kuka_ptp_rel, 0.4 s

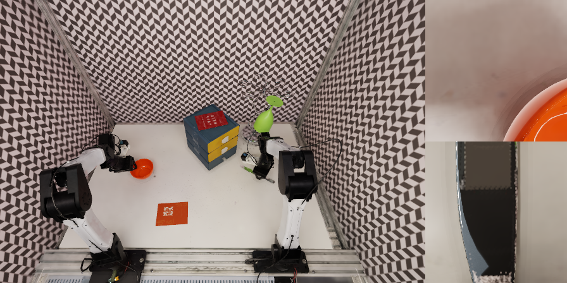R joints 2 118 81 -53 -1 -56, 376 -290 13, -1 1 -100, 85 -53 -1, 43. L joints 12 103 68 -37 13 8, 386 351 61, 33 -16 -93, 1 -99 17, 44. Camera -118 -63 870, 64 1 -77, 1 -100 -1

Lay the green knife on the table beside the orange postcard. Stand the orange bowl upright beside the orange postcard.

R: PTP_REL {A1 0.01, A2 0.04, A3 0.06, A4 -0.02, A5 0.00, A6 0.01}
R: GRIP(42.1)
L: PTP_REL {A1 -0.07, A2 0.04, A3 -0.11, A4 0.11, A5 -0.05, A6 -0.05}
L: GRIP(45.4)
